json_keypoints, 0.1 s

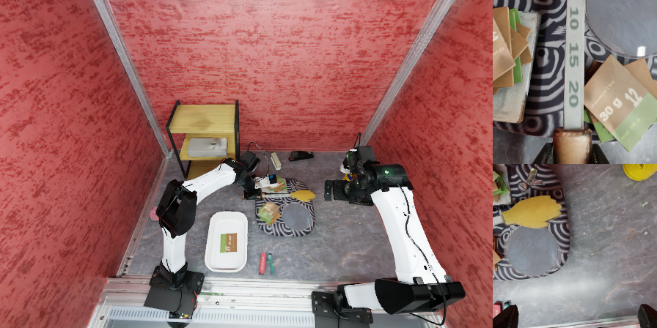R 285 -256 283, 34 1 -94, -1 -100 -1, 87. L 350 24 124, 8 -50 -86, -98 -22 4, 25. Camera -118 13 883, 64 10 -76, 14 -99 -1
{"right": {"points": [244.5, -257.3, 395.6, 285.8, -202.8, 283.4, 285.0, -310.2, 282.3]}, "left": {"points": [340.7, 83.4, 227.7, 328.5, 18.7, 125.0, 372.1, 28.4, 123.4]}}

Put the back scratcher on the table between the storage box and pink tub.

{"right": {"points": [244.3, -257.3, 395.5, 285.6, -202.8, 283.3, 284.8, -310.2, 282.2]}, "left": {"points": [317.7, 119.0, 243.2, 328.1, 55.3, 141.5, 347.1, 61.7, 141.5]}}
